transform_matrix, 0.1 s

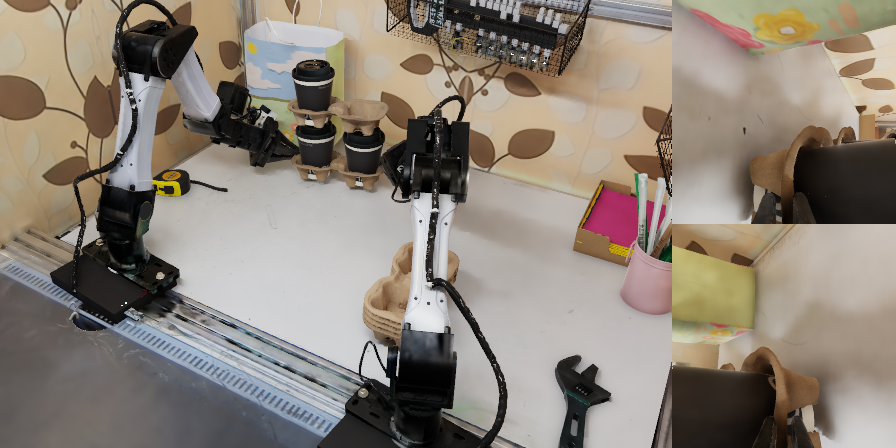R 523 89 61, 41 80 -44, 10 -52 -85, 7. L 463 300 54, 71 -54 -45, 18 -49 86, 7. Camera -533 -560 763, 66 49 -57, 60 -80 0
right matrix: 0.909 0.095 0.405 0.523 -0.303 -0.517 0.801 0.089 0.286 -0.851 -0.441 0.061; gripper: 0.007
left matrix: 0.685 0.176 0.707 0.463 0.685 -0.485 -0.543 0.300 0.247 0.856 -0.453 0.054; gripper: 0.007

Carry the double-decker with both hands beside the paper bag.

right matrix: 0.895 0.113 0.433 0.529 -0.328 -0.491 0.807 0.097 0.303 -0.864 -0.402 0.061; gripper: 0.004
left matrix: 0.680 0.113 0.724 0.470 0.672 -0.490 -0.555 0.305 0.292 0.864 -0.410 0.061; gripper: 0.005
